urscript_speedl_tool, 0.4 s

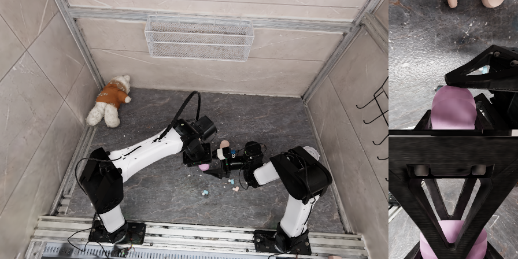R 69 751 331, -100 6 -4, -4 -1 100, 59. L 54 727 328, 32 95 2, 95 -32 6, 41. Camera 869, 2 83 55, 100 -3 0

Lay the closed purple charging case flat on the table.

speedl(in_tool([0.001, 0.003, -0.004, -0.01, 0.00, 0.00]), a=5) # right
rq_move(36) # right
speedl(in_tool([0.000, -0.003, 0.000, 0.00, 0.00, 0.00]), a=5) # left
rq_move(158) # left
